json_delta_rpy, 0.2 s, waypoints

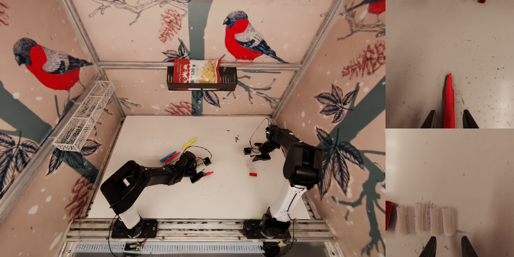R 357 -320 49, 1 32 -95, 99 14 6, 27. L 263 -20 59, 27 -69 -67, -94 -34 -3, 28. Camera -100 46 874, 64 0 -77, 0 -100 1

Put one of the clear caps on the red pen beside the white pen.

{"right": {"position": {"x": 14.9, "y": -0.5, "z": -8.1}, "rotation": {"roll": 0.1, "pitch": 1.1, "yaw": 3.2}, "grip": 0.30}, "left": {"position": {"x": 0.3, "y": 0.2, "z": 0.0}, "rotation": {"roll": -0.1, "pitch": -0.1, "yaw": 0.1}, "grip": 0.29}}
